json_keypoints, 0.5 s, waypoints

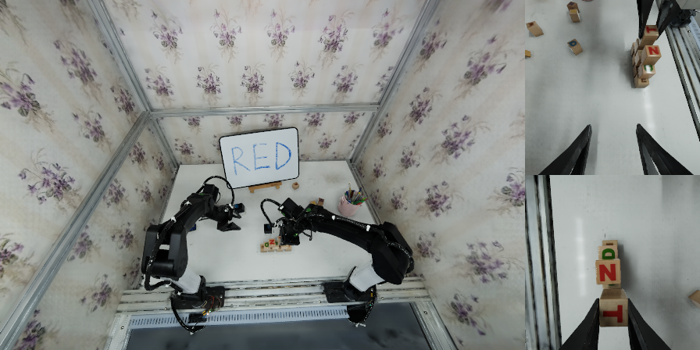R 191 -39 97, 0 38 -92, 100 -2 -1, 29. L 268 147 117, -1 -70 -71, -100 0 1, 52. Camera -141 53 910, 66 -2 -76, -4 -100 0
{"right": {"points": [191.2, -85.1, 207.4, 166.9, -38.5, 96.8, 216.1, -39.4, 96.5]}, "left": {"points": [269.0, 231.5, 202.2, 232.2, 147.4, 117.1, 303.8, 147.5, 116.1]}}

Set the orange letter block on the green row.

{"right": {"points": [190.5, -82.8, 207.5, 180.0, -34.7, 97.6, 200.0, -34.7, 97.5]}, "left": {"points": [269.0, 231.6, 202.2, 232.3, 147.4, 117.1, 303.8, 147.5, 116.2]}}
